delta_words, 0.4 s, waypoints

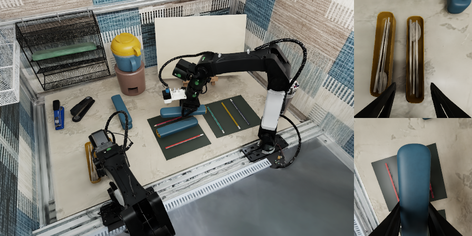R 29 736 711, -32 94 -6, -15 1 99, 45. L -248 808 487, -20 88 43, 92 1 40, 67. Camera 851, 0 74 67, 100 0 0

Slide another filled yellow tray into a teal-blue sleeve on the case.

R left 19 down 25 tipaway 3 ccw 15 tipleft 1 close 45 L open 1
